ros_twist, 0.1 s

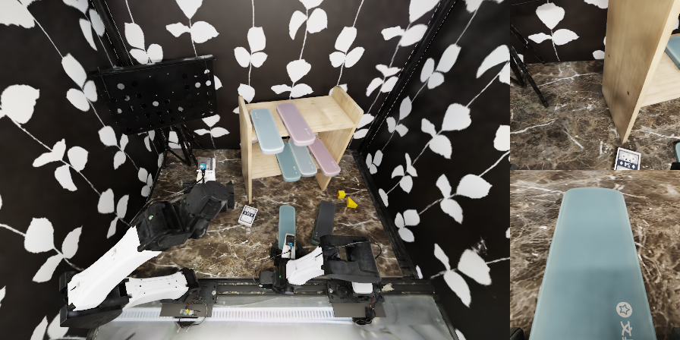R 173 -71 20, 91 -13 -39, -13 -99 2, 89. L 215 188 389, 90 -7 -44, -7 -100 1, 88. Camera -138 79 887, 64 -2 -77, -1 -100 1

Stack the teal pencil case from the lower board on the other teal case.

right_twist: {linear: {x: 0.000, y: 0.000, z: 0.000}, angular: {x: 0.00, y: 0.00, z: 0.00}}
right_gripper: {position: 0.090}
left_twist: {linear: {x: 0.000, y: 0.000, z: 0.000}, angular: {x: 0.00, y: 0.00, z: 0.00}}
left_gripper: {position: 0.088}
